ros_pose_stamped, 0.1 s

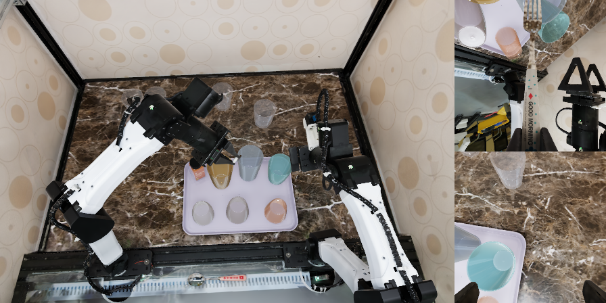R 262 -276 219, 61 5 -79, 15 -99 5, 93. L 203 -55 313, -12 -63 -77, 66 -63 41, 16. Camera -101 -38 942, 46 -1 -89, -4 -100 -1
right_pose: {position: {x: 0.2616, y: -0.2761, z: 0.2188}, orientation: {x: 0.943, y: 0.081, z: 0.323, w: 0.000}}
right_gripper: {position: 0.0927}
left_pose: {position: {x: 0.2035, y: -0.0549, z: 0.3134}, orientation: {x: 0.886, y: 0.316, z: -0.171, w: 0.294}}
left_gripper: {position: 0.0157}

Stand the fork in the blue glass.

right_pose: {position: {x: 0.2752, y: -0.3104, z: 0.2511}, orientation: {x: 0.901, y: -0.014, z: 0.434, w: 0.016}}
right_gripper: {position: 0.0925}
left_pose: {position: {x: 0.2096, y: -0.0703, z: 0.3215}, orientation: {x: 0.874, y: 0.302, z: -0.180, w: 0.334}}
left_gripper: {position: 0.0000}
